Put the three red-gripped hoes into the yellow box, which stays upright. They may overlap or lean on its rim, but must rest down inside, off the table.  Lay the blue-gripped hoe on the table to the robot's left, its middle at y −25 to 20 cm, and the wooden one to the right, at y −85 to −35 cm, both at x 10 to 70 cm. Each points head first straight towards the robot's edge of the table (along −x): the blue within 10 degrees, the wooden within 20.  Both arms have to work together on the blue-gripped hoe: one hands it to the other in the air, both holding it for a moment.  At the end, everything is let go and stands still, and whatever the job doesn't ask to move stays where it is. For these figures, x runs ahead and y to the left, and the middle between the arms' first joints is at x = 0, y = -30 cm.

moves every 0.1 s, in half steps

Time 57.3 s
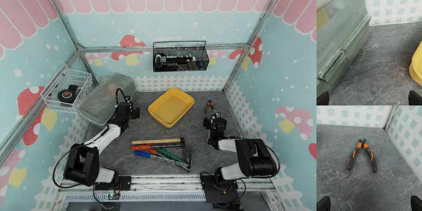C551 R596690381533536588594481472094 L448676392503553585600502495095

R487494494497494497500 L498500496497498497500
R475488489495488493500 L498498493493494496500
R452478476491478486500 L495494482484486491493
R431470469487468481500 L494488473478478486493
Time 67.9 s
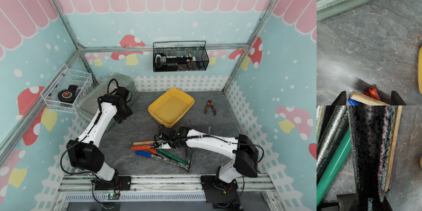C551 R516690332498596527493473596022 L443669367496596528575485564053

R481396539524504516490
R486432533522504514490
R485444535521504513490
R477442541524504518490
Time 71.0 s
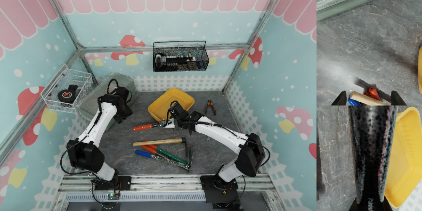C551 R518677365479584550485446583022 L443669367496596528575485564053

R479496569516476512490
R476490572518476513490
R472488577519472514490
R472486590519470517490
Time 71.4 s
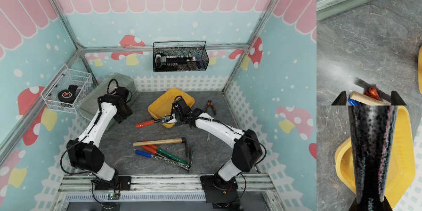C551 R520678375474581553479442578022 L443669367496596528575485564053

R474480575519476517490
R471468581524476518490
R466460584525472520490
R464460599528468522490
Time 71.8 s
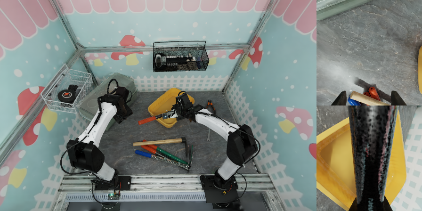C551 R520678387467576556475436573022 L443669367496596528575485564053

R468464581524474518490
R472466580524474518490
R468460581525472520490
R466458596528468522490
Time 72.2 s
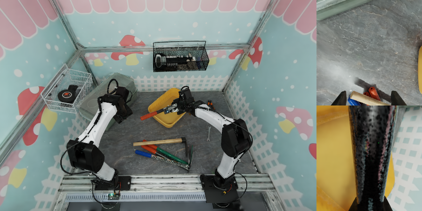C551 R520678399459571558472430566022 L443669367496596528575485564053

R468460576525474520490
R475462577527474518490
R472458580527472518490
R470456594530468521490
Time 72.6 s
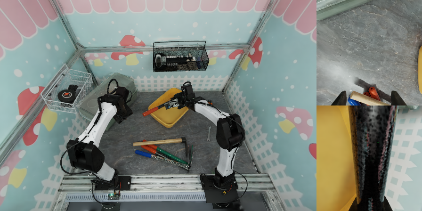C551 R520677411452564559470424558022 L443669367496596528575485564053

R472460574525472520490
R479460572527472518490
R476460572527470518490
R473454588530468521490
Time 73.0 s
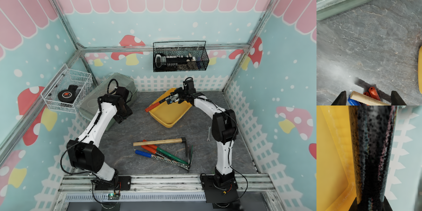C551 R521675424444557560470418549022 L443669367496596528575485564053

R476460564525472517490
R478476558521474516490
R474488557519472514490
R468514552512474511490
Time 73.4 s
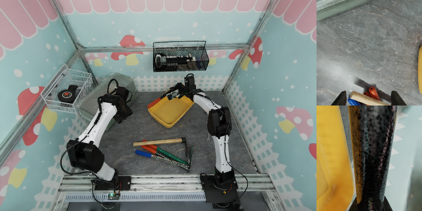C551 R520675435437549560470413540022 L443669367496596528575485564053

R468548533502478504490
R474552512494484500490
R473558506490486499490
R472552505490486499490
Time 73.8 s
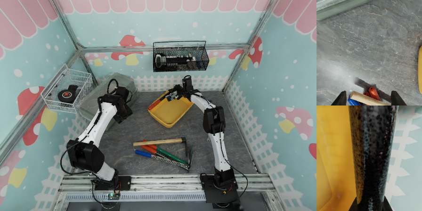C551 R519686439437554556465416542022 L443669367496596528575485564053

R472546507493488502490
R475546504493490502490
R477542501493490502490
R476534500495490503490
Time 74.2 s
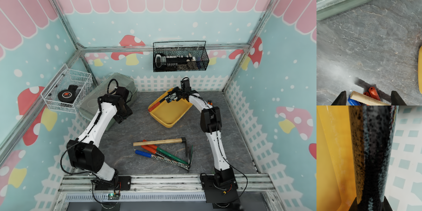C551 R519695441438558552463419546022 L443669367496596528575485564053

R476524500497490503490
R476510497499492504490
R477506496500492506490
R477506496502492507490
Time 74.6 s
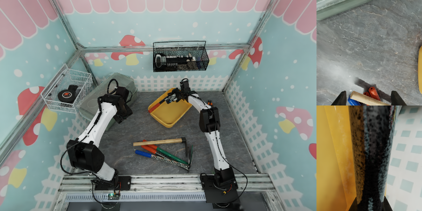C551 R518699441438560551462421547022 L443669367496596528575485564053

R479510497503492505490
R479514497503492505490
R479522497502492507490
R479526497502492507490
R478524494500492506490
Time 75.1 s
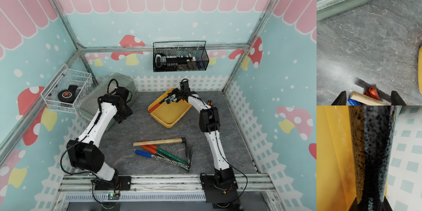C551 R518700441438560551462420547022 L443669367496596528575485564053

R478518494500492506490
R478512494502492507490
R478508494502492507490
R478508494502492507490
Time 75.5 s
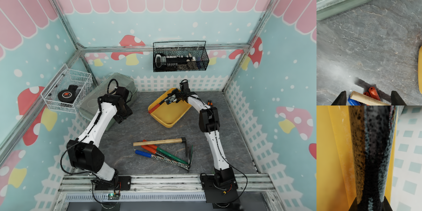C551 R518701442438560551462420547022 L443669367496596528575485564053

R480504493500492506490
R483502493500494506490
R488502495499496504490
R494500498
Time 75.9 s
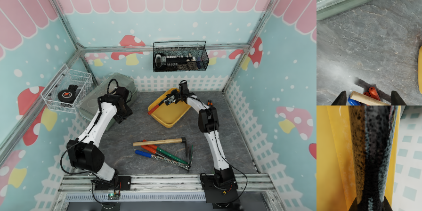C551 R516702441435558549462419545022 L443669367496596528575485564053

hold
R503496503
R503496503
R503496503
R503496503
R503496503
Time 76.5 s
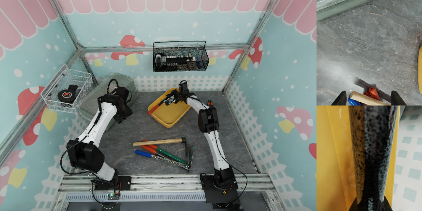C551 R515702440435558549462419545022 L443669367496596528575485564053

R503496503
R503496503
R503496503
R501496501500500500514
R501496501500500500510
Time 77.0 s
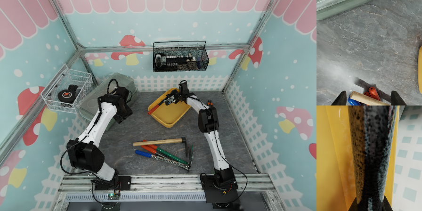C551 R515702440435558549463419545027 L443669367496596528575485564053

R500496500500500500509
hold
R501504499
R501504499
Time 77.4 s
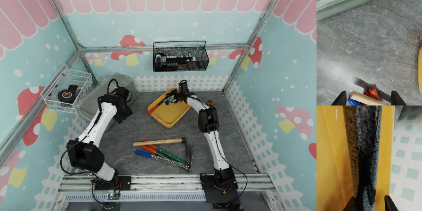C551 R515701441434557549463419545032 L443669367496596528575485564053

R518492489
R534480477
R539456449494502498500
R544416432494506498500
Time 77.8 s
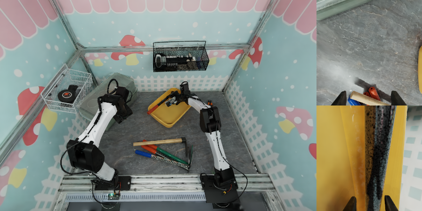C551 R518701436435560547463421549032 L443669367496596528575485564053

R528406420490508496500
R512426411483512495500
R504466405471514490500
R505514419467514489500
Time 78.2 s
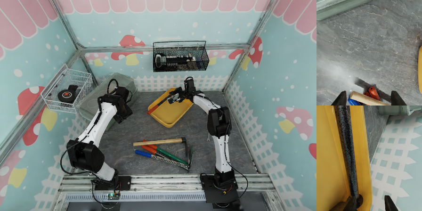C551 R520682426435558549466420550032 L443669367496596528575485564053

R502538411462514485500
R507548402459518486500
R510542389459520486500
R509526409468516488500
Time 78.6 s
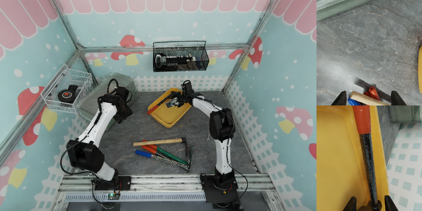C551 R518685414439567543467429563032 L443669367496596528575485564053

R509518412471516488505
R510522407469518486505
R512534390464520484500
R511532406468516485500
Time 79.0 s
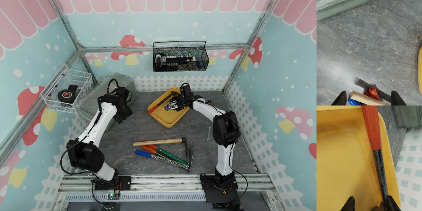C551 R515684403442571540470436571036 L443669367496596528575485564053

R511530406468516485500
R517534403465518485500
R518538386462518483500
R515534401468516485500
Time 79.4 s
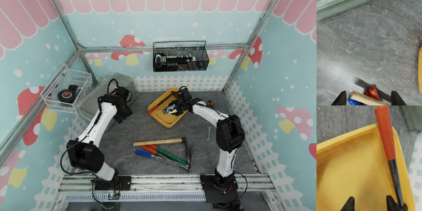C551 R514683391445576535473445579036 L443669367496596528575485564053

R517530403468516485505
R519532400466518484505
R518536386463518481500
R521534401468516482500
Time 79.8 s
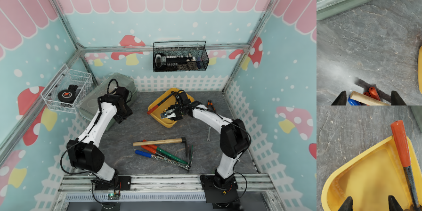C551 R511683379448580529476453585041 L443669367496596528575485564053

R521536401468516482500
R525540399466518481500
R524544385462518480500
R524540401468514482500
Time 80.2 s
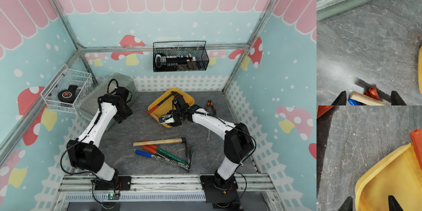C551 R509684367451584522480464591041 L443669367496596528575485564053

R525546405468516482500
R528558408468518479500
R528564402468516479500
R527560412470514479500
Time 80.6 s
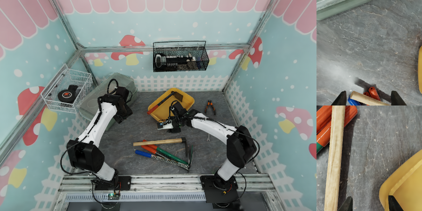C551 R508688356454587515484475596041 L443669367496596528575485564053

R531558434475514480500
R531556453478514483500
R533560460481510483500
R530558463482508484500
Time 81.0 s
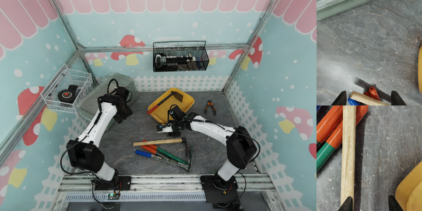C551 R509692352456589511489483598041 L443669367496596528575485564053

R528556466485506484500
R525554466485504484500
R525556466485504484500
R525558466483502483500
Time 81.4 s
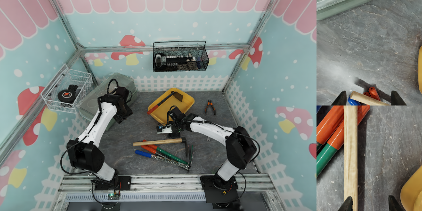C551 R508694350456589510492485598041 L443669367496596528575485564053

R528562466483502483500
R526558467483502483500
R528550469485500484500
R526544470486500485500
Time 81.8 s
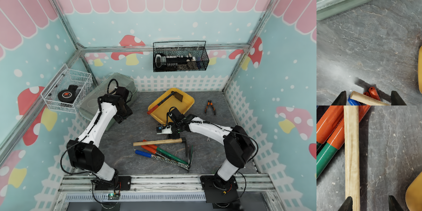C551 R509696350457590509493487599041 L443669367496596528575485564053

R526542470486500485500
R526542470486500485500
R526542470486498485500
R524536473488498487500
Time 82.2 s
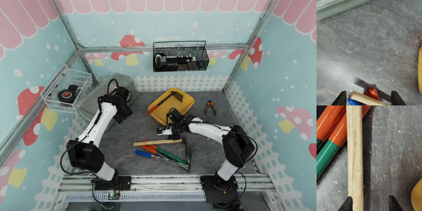C551 R510699348459591506493490599041 L443669367496596528575485564053

R519524479494498489500
R512510487497498495500
R507504495
R504498501
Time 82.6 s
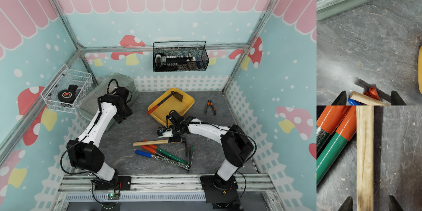C551 R512702346462592503492494600041 L443669367496596528575485564053

R503498503
R503498503
R502496504
R500496503
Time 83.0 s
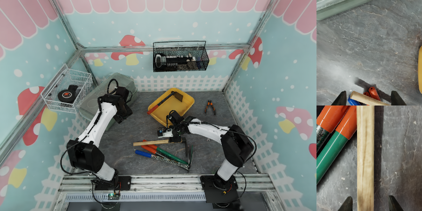C551 R512702346463593503492494599041 L443669367496596528575485564053

R500496503
R500496503
R500494503
R499494501
R499494501
R497500500500500500500
R497508500499500499500
R499520499496500496500
R501532499493502493500
R504546496490502491500
R505556494487502488500
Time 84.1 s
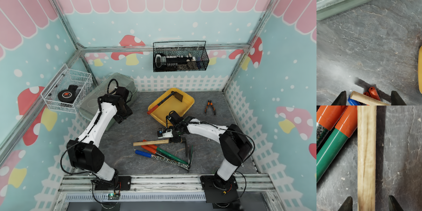C551 R512704345465594501492496600041 L443669367496596528575485564053

R507554493487502488500
R504548493488500489500
R502534494491500492500
R500524497494502495500
